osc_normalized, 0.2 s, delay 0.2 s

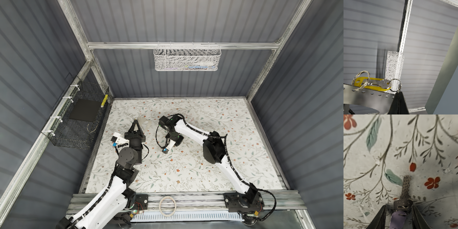R 329 51 14, -2 -4 -100, 57 82 -5, 35. L 295 246 319, 97 8 21, -22 16 96, 2. Camera -104 78 900, 61 -1 -79, -2 -100 0

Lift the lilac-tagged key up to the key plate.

[0.003, -0.003, -0.013, -0.004, -0.003, 0.005, 0.25, 0.000, 0.000, 0.000, 0.000, 0.000, 0.000, 1.00]
